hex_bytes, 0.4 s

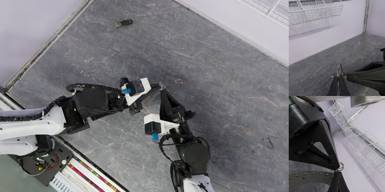R 58 585 170, -38 -13 92, 65 -74 16, 2. L 31 579 189, 92 12 38, 36 14 -92, 2. Camera 769, 0 96 27, 100 0 0

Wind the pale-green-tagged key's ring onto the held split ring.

8028027FE800800800FFF8048008017F67F1803FFF
